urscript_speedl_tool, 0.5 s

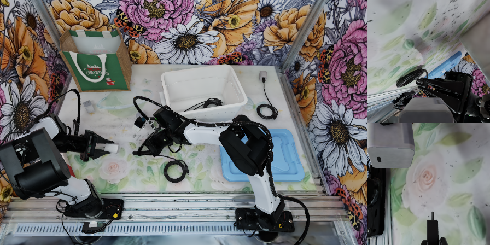R -151 776 376, -81 54 -23, 18 60 78, 8. L -259 737 375, 81 56 20, 20 -58 79, 34. Camera 844, 2 83 55, 100 -2 0

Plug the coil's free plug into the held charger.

speedl(in_tool([0.006, -0.018, -0.027, 0.08, 0.01, 0.28]), a=5) # right
rq_move(255) # right
speedl(in_tool([-0.010, 0.009, 0.024, -0.09, -0.10, -0.06]), a=5) # left
rq_move(255) # left
